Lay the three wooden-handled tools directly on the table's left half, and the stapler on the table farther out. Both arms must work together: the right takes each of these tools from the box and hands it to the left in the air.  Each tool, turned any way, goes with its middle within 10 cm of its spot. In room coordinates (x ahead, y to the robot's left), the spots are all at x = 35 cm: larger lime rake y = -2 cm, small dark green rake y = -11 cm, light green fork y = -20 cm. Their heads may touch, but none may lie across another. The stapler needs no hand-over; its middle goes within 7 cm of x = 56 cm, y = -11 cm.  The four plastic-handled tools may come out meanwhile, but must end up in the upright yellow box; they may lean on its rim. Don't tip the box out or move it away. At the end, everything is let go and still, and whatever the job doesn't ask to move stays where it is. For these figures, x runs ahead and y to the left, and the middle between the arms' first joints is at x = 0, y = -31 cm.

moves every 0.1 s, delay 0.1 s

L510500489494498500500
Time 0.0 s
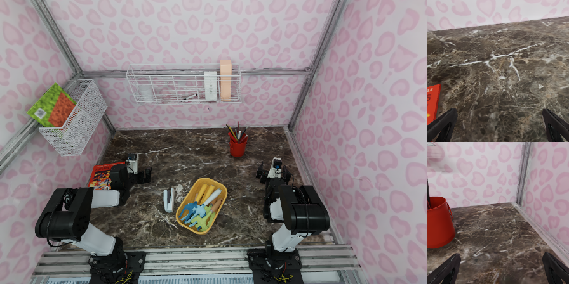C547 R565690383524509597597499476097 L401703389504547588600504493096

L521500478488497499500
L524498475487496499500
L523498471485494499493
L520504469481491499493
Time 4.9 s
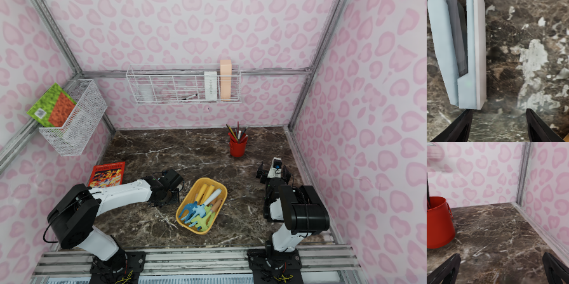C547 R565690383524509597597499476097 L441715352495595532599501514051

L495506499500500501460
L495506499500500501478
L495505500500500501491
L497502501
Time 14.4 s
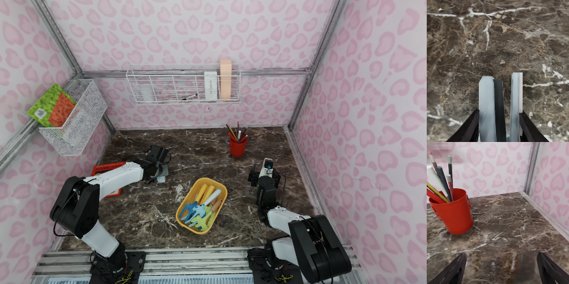C547 R551688377522522595597503477084 L426701386485582555597503522040

R491512482484510504492 L505507534500504498490
R491514479483510504492 L505507536500504498490
R483509477483509505500 L504507544500504498490
R490505481487509504500 L503508535499503498490
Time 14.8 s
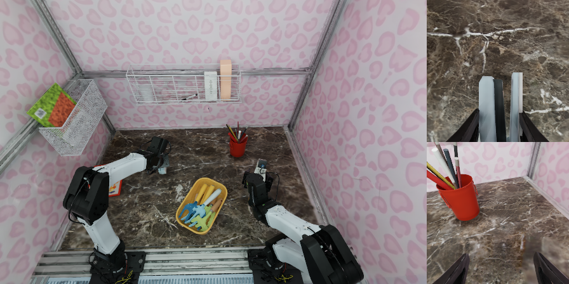C547 R544690372522536590596505474076 L425701398485582556597502523040

R492506480487510503493 L503509533499504498490
R491507477486511503493 L504510533498504498490
R484505476485510503500 L503511540498504498490
R491503481488509502500 L502512531497503499490
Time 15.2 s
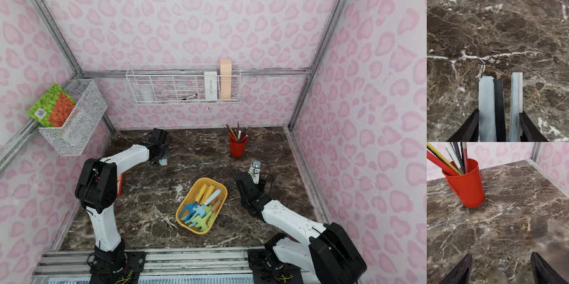C547 R536690368522549584595507471070 L424701411485580558597501523040

R491505477486510502493 L502521527497504499490
R486506472483511503493 L504528526496504499490
R484503475485509503500 L505530524496504499490
R483502473484510503492 L505536519497503498490
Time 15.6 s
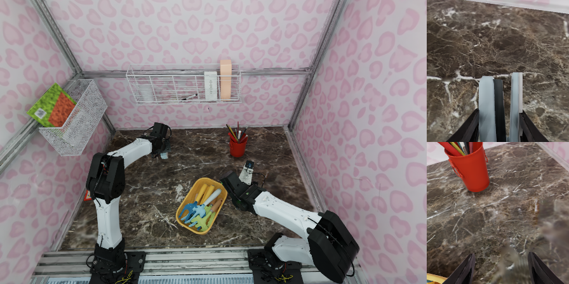C547 R527691362523561576594508466063 L423703422485580558597502523040

R483505469482510504492 L506539511497503498490
R483504471483508503500 L507534509498503498490
R481504470482509504493 L508527508500503497490
R481504468481509504493 L508520507501503497490
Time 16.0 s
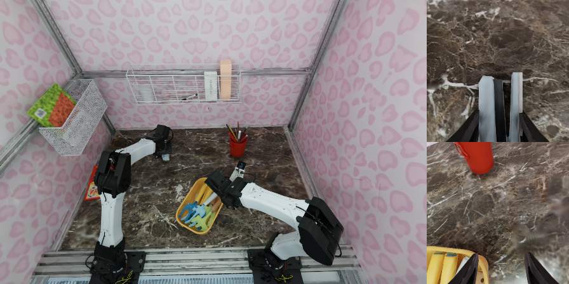C547 R517691356522574564591509459052 L422714424484582554597504523040

R483504471483508503500 L507513507502503497490
R481503469482507503492 L507512505501503497528
R480503467480507503492 L506514502499503498528
R482502471482506502500 L506515501499503498526
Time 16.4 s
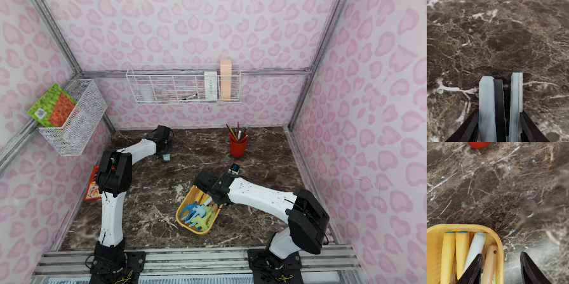C547 R508691350519583552588509454043 L423713426485581557597502523053

R480502470482507503493 L505516500498503498500
R480502467480507502493 L505516500498503498500
R482501471482506502500 L504516498497503498500
R482501471482506502493 L502499492497502498500
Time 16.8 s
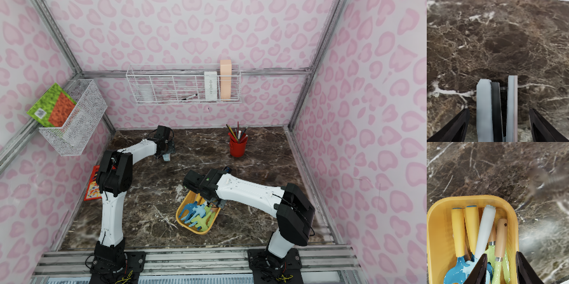C547 R498692343514592537586508449035 L424714427486581558598501522067

R484502470482506501493 L500480487
R482501470482505501500 L498466484
R485513473484504500500 L498456474499502494500
R491524477485504499500 L499450467499503489500
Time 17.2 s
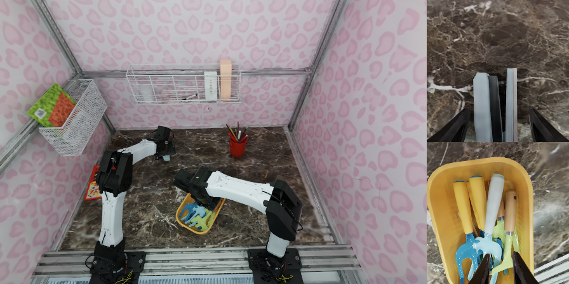C547 R488692337508597523583506445028 L424713425489583555598500520067

R496527482488504498500 L500457466498504488500
R500521487492503498500 L502465463497504485495
R504512490495502497500 L504473458496506482495
R506505493497501497500 L505483461495505485500
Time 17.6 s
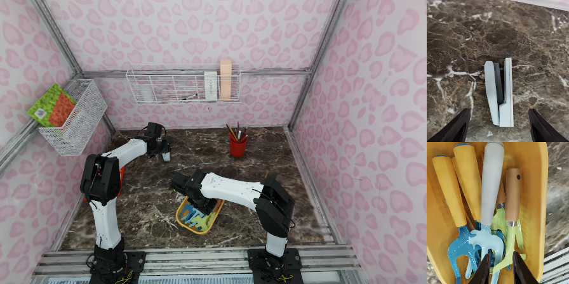C547 R485699333506599513581502442028 L423701415502584555598487516063

R507503494497500496500 L506478462496505483500
R508503494498500495500 L508474462497505481500
R509503494498500495500 L507478465497505483500
R509503494498500495500 L506476464497504483495
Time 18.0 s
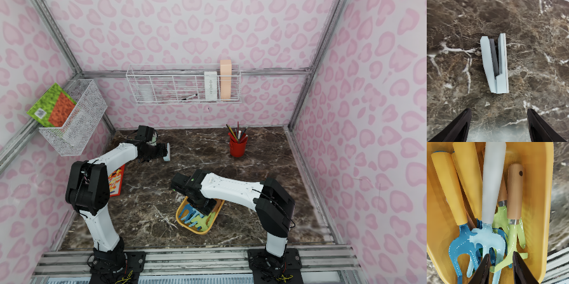C547 R484699333505599512581503442028 L424698406515584552596475512063

R509503495498500495500 L508477466497505483495
R508502497498500496500 L508480463496505483500
R505501498499500497500 L507483472497504487500
R503500499 L507484476498503489500
